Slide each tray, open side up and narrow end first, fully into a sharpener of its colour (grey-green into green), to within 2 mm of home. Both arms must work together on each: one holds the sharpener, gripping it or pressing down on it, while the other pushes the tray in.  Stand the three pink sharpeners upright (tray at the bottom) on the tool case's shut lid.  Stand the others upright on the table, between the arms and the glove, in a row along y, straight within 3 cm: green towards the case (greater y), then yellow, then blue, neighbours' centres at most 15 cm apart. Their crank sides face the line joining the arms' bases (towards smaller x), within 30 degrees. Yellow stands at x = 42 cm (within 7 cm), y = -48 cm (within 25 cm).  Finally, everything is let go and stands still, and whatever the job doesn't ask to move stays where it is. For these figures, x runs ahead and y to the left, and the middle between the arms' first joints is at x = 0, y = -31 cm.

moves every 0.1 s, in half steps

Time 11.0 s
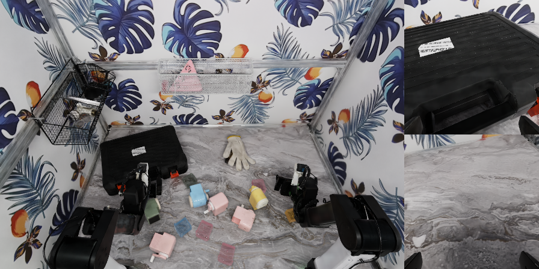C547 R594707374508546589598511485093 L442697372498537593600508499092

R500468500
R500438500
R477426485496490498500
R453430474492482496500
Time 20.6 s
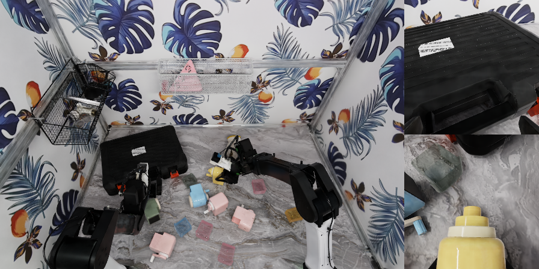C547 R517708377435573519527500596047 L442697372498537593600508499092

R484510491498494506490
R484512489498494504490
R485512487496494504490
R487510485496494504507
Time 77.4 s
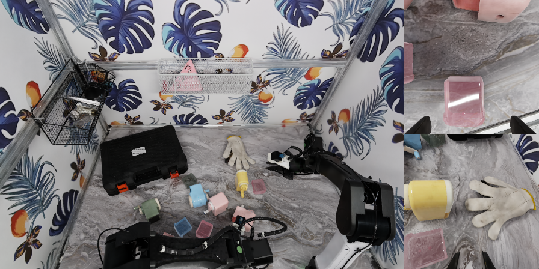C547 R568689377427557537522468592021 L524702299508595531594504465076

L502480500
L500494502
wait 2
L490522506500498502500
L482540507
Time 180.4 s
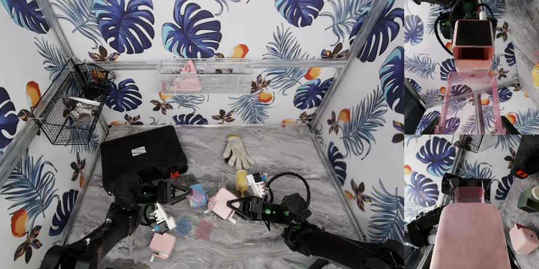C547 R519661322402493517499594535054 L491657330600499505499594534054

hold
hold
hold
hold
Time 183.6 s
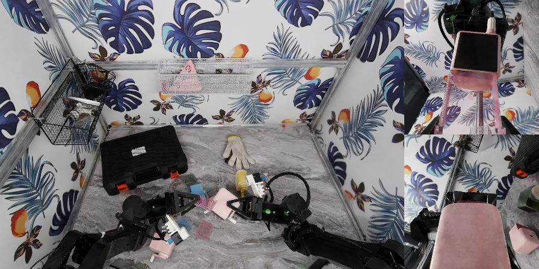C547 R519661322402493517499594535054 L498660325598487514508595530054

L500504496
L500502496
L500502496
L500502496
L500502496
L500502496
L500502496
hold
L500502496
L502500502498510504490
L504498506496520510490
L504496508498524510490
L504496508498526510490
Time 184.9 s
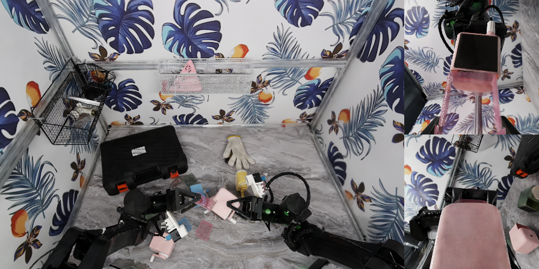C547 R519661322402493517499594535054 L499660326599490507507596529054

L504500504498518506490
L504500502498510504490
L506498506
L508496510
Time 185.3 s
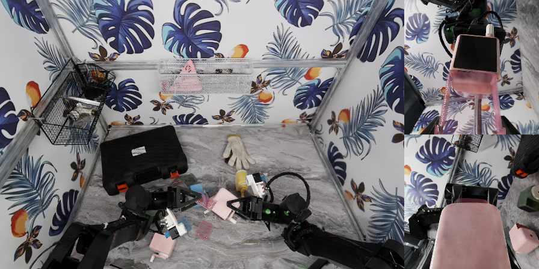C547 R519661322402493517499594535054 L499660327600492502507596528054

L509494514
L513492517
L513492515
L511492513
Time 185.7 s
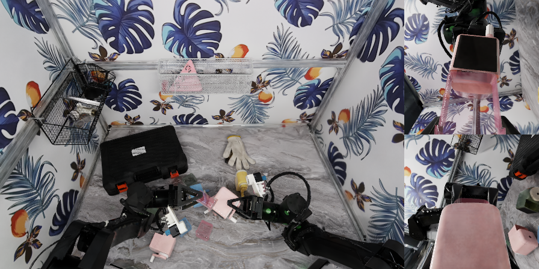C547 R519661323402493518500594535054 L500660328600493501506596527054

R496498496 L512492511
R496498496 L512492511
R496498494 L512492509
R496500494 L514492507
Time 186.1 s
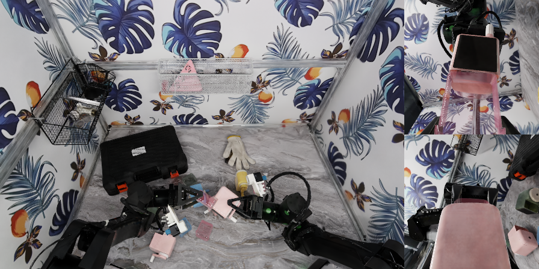C547 R519661323402493518500594535054 L500660328600493501506596527054

R496500494 L516494505
R496498494 L518496503
R494498494 L518496503
R494496494 L520500503
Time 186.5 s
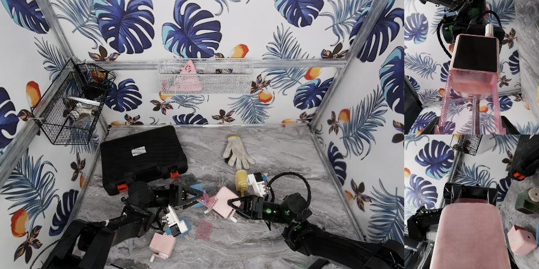C547 R520662323402493519500594534054 L500660328600493501506596527054

R494496494 L520502501
R494494494 L520502499
R492492492 L520500495
R492492492 L520500491
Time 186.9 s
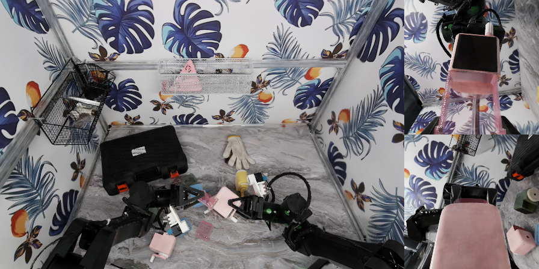C547 R520662324402493519500594534054 L501661329600493502506596527054

R490492492502494502490 L518500491
R490492492502494502490 L516500491
R490492492502494502490 L516500491
R490492492502494502490 L515502489
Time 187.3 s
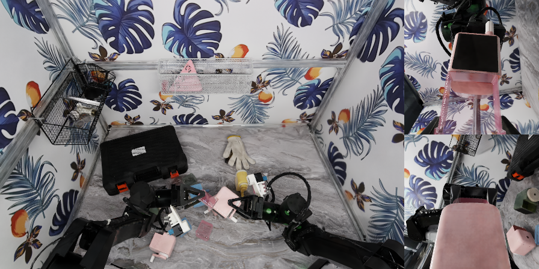C547 R520662324402493519500594534054 L502660329600493503506596528054

R492492492 L515502489
R492492490 L515502489
R492492490 L515500489
R492492492 L515500489
R492492492 L515502489
R492492492 L515500489
R492492492 L513500489
R492492492 L513502489
R492492492 L513502489
R492490492 L502498490
R492492492 L492496492
R492490492 L486494493
R492492492 L486492493
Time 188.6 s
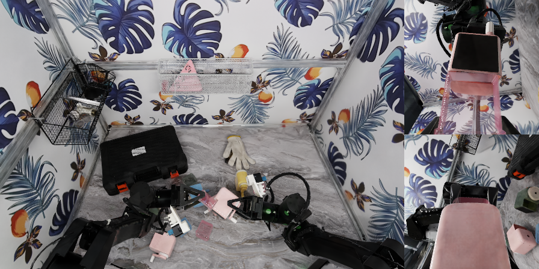C547 R519662323402493518500594534054 L501661328600493502506596528054

R494490494 L484490497498494496490
R498490498 L482488497498482492490
R500490500 L482490497498476490490
R500490504 L486488501500472490490
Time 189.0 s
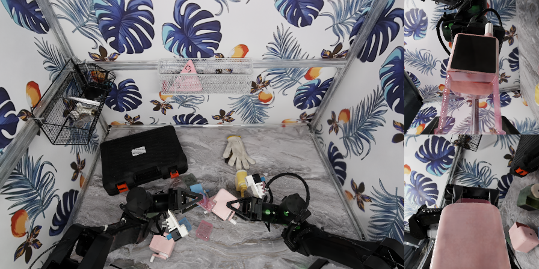C547 R519662322402493516499594534054 L500661326599491507506596526054

R502492504 L492486506502476492490
R502496504 L496486508502482494490
R502498504 L500490510502488496490
L504494510500492496490
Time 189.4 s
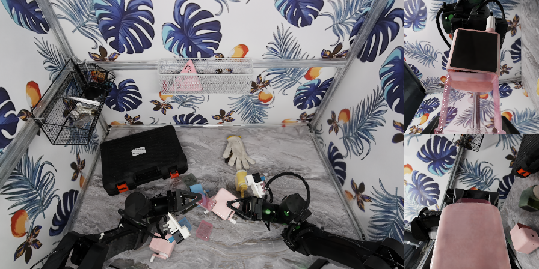C547 R519661322402492516498594535054 L499660326598489514507596527054

L504494510
L504494510
L504494508
L504494506
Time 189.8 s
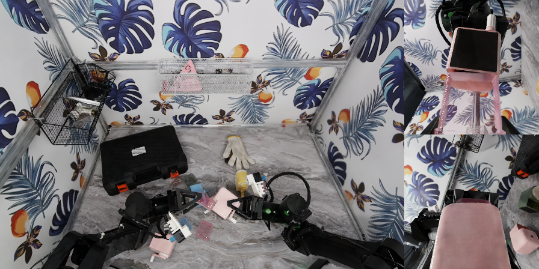C547 R519661322402492516498594535054 L500660327598489516507596527054

L504494506
L502494506
L502494504
L502494504
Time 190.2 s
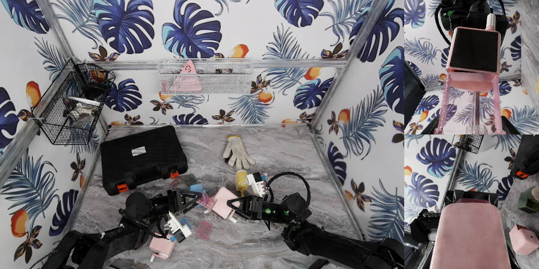C547 R519661323402492517499594535054 L500660327598489517507596527054

L502494504
L502494502
L502494502
R498500496 L502494500
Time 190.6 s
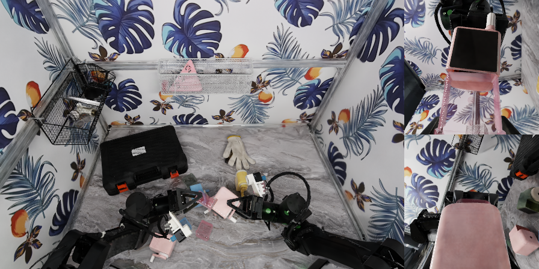C547 R519661323402492518499594535054 L500660328598488517507596527054

R498500496 L502494500
R498500496 L502494500
R498502496 L502494500
R498500496 L502494500
R498500496 L502492502
R498502496 L502490504
R498502496 L502490508
R498502496 L504488510
R498502494 L506488508
R496502492 L506488508
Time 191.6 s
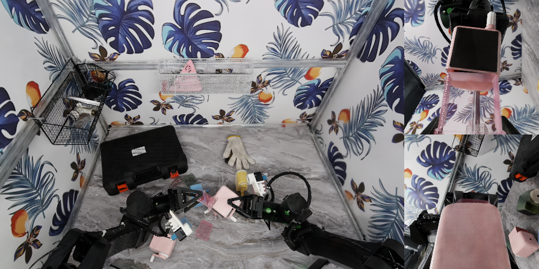C547 R519661324402492519499594535054 L500660329598488517507596527054

R496504492 L506488506
R494504490 L504490504
R494504490500494498490 L504492504
R494506490500494498490 L504492502
R494504490500494498490 L504492502
R494506490500494498490 L504492502
R495504488500494498490 L504492502
R495506488500494498490 L504492502
R495506488500494498490 L504492502
R495506488498494498490 L502492502
R495506488498494498490 L502492502
R495506488500494498490 L502492502
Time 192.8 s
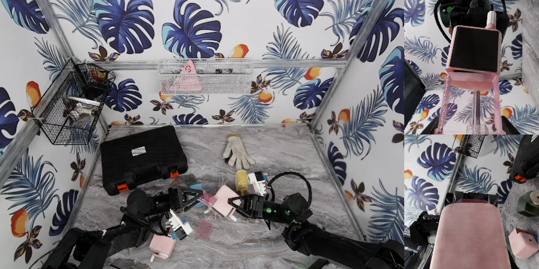C547 R520660324402492520499594535054 L500659329598488517507596527054

R493506488500492498490 L502492502
R494506490498494498490 L502494502
R494506490498494498490 L502494502
R494506490498494498490 L502494502
R494506490498494498490 L502494502
R494506490498494498490 L502494502
R494506490498494498490 L502494500
R494506490498494498490 L502494502
R494506490498494498490 L500492504
R494506490498494498490 L498492504
R494506490498494498490 L496492506
R492508490498494498490 L494492506
R492508490498494498490 L494492506
R494508490498494498490 L494492506
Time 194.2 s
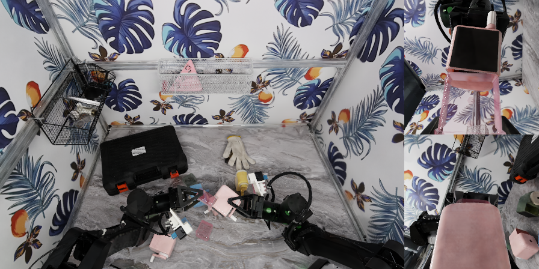C547 R520660324402491520499594535054 L500659329598488516507596527054

R494508490498494498490 L496492506
R494508492498494498490 L496492506
R494508492498494498490 L496492508
R494508492498494498490 L496492508
R494508492498494498490 L496492508
R494508492498494498490 L496492506
R496508492498494498490 L496492506
R496508492498494498490 L496492508
R494508492498494498490 L496492508
R496508492498494498490 L496492506
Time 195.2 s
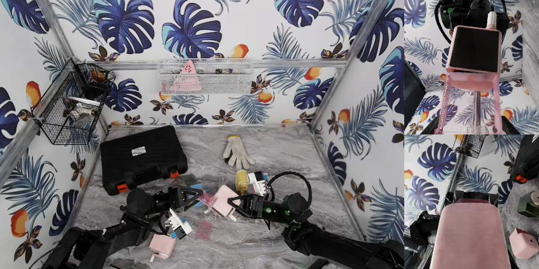C547 R519660324402491520499593535054 L500659329598488515507596527054

R496508492498494498490 L496494506
R498508492 L498494506
R498508492 L498494506
R500506494 L498494506
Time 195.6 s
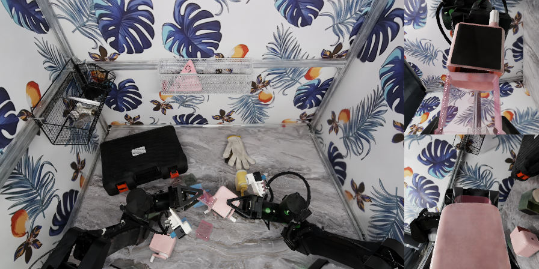C547 R519660323402492518498594535054 L500658329598488514507596527054

R502506498 L496498506
R502506498 L496498506
R502506498 L498498506
R502506498 L498498504
R502506498 L498498504
R502506498 L498500504
R502506498
R502506498
R502506498
R502506498
R502506498 L502500502
R500506498 L504502500
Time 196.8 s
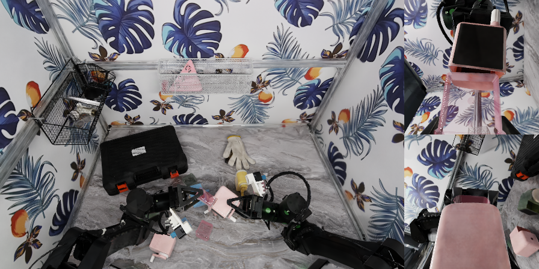C547 R519660323402492518499594535054 L500658329598488515508596528054

R500504498 L506504500
R500502496 L508504498
R498502496 L506506500
R498502496 L506508500
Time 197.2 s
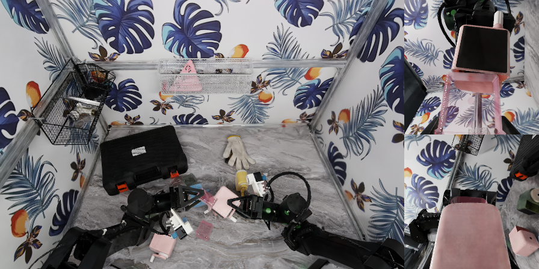C547 R519661323402492518499594535054 L501658328598488514508596527054

L506512502
L506514502
L506518502
L506518502
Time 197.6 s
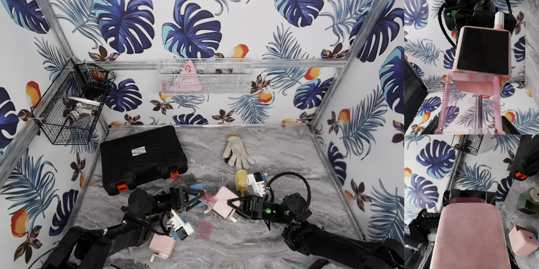C547 R519661323402492518499594535054 L502658328598487515508596528054

L508516500500498504490
R496496498 L510514498
R496496498 L508514498
R496496498 L508514498
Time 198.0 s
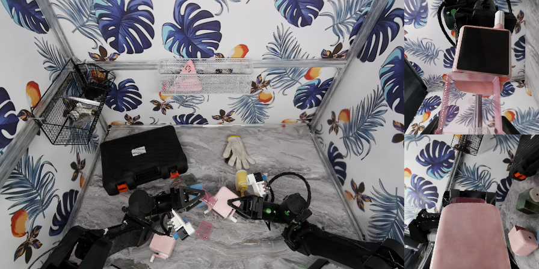C547 R519661323402492518499594534054 L502658328598487515508596528054

R496496496 L508514496
R496496496 L508514496
R496496496 L508514496
R496496498 L506514496
R494496498 L506514496
R494496498 L506514496
R494496498 L506514496
R496496498 L506514496
R496496498 L506514496
R494496498 L506514496
R494496498 L506514496
R494496498 L504514498
R494496496 L500514498
R494496496 L498514500
R494496498 L498516500
R496496498 L498518500
R496496498 L500518498
R496496498 L502518498
R496496498 L502518498
R496496498 L504520496
R496496498 L506520494
R496496498 L508518492
R496496498 L508518494
R496496498 L508518494
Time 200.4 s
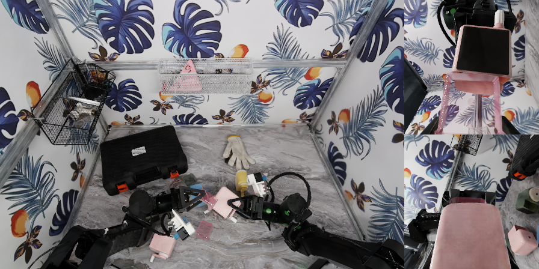C547 R520661323402493519500594534054 L502659328598487516508596528054

R496494498 L508518494
R496494498 L508518494
R496494498 L508518494
R496494498 L508518494
R496494498 L508518494
R496494498 L508518494
R496494498 L508518494
R496494498 L508518494
R496494498 L508518494
R496494498 L508518494
R496494498 L508518494
R496494498 L508518494
R496494498 L504516496498504504490
R496494498 L500516498
R496494498 L498514500498504502490
R496494498 L496514502496504500490
R496494498 L498514498496506500490
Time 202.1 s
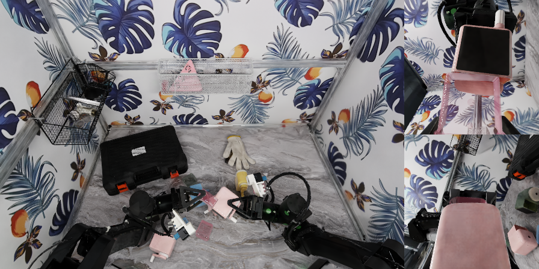C547 R520662323402493519500594534054 L502659329598486515509596527054

R496494498 L498512498
R496492498 L498510498
R496492498 L498510500
R498492498 L498510500
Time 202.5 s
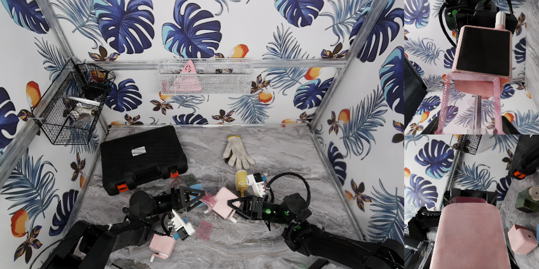C547 R519662323402493518500594534054 L502659328598486514510596526054

R498492500 L498510500
R498492500 L498510500
R498492500 L498510500
R498492500 L498510500
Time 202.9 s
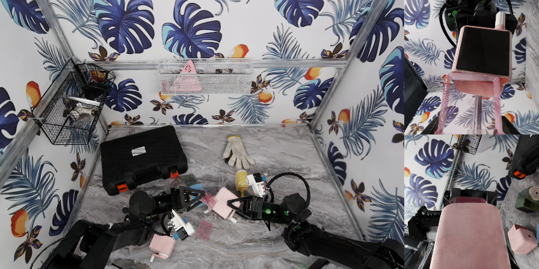C547 R519662323402493518500594534054 L502659328598486514510596526054

R498492500 L498510500
R498492500 L500508500
R500492500 L500508500
R500492500 L500508500
R500492500 L500508500
R500492500 L500508500
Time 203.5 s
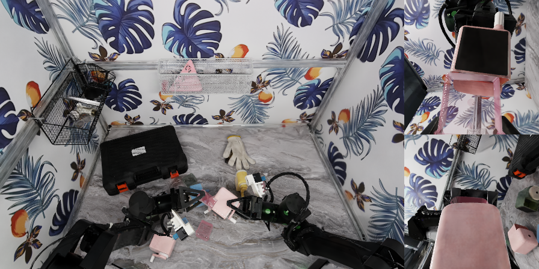C547 R519662323402493518500594534054 L502659328598486514510596526054

R500492500 L500506500
R502494500 L502504500
R502494500 L502504500
R502496500
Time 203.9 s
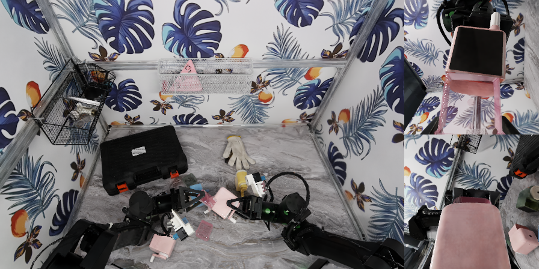C547 R519661323402493517499594534054 L502660328598487514509596526054

R502496502
R502496502
hold
hold
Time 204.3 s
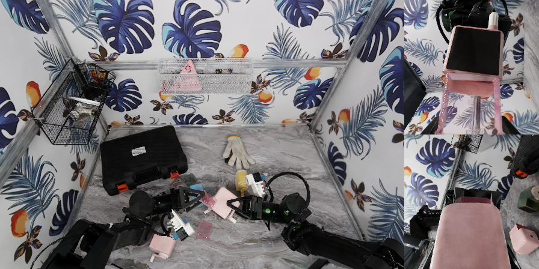C547 R519661323402493517499594534054 L502660328598487514509596526054

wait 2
L500502498
L502504498500498500490
L502506496
L504508494500496500490
L504508496502494502490
L506506494504494504490
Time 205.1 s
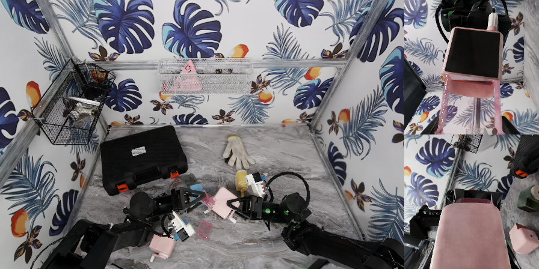C547 R519661323402493517499594534054 L502661328598487515509596527054

L506504494504494506490
L506504494506494508490
L502504496504496506490
L500506498
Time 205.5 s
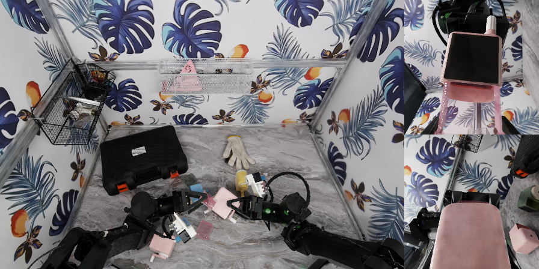C547 R519661322402493516499594534054 L503660327598489516506595529054

L500506500
L500506498
L500504498
L500504498
